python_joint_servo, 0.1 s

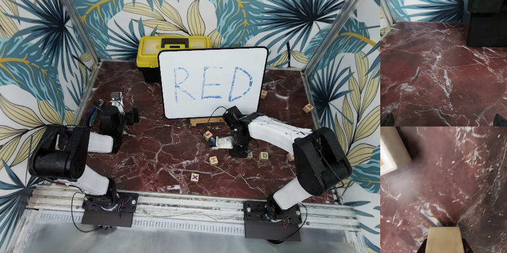R joints 31 92 52 -48 0 -56, 223 -168 29, 0 1 -100, 100 -4 0, 29. L joints 0 89 20 46 -7 -1, 381 318 85, 91 10 -39, 10 -99 -2, 93. Camera -116 2 841, 49 2 -87, 6 -100 1
right.servo_j([0.549, 1.610, 0.905, -0.834, 0.003, -0.985])
right.gripper.move(0.029)
left.servo_j([-0.002, 1.547, 0.344, 0.810, -0.114, -0.023])
left.gripper.move(0.093)

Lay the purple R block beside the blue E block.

right.servo_j([0.547, 1.635, 0.897, -0.822, 0.015, -1.005])
right.gripper.move(0.000)
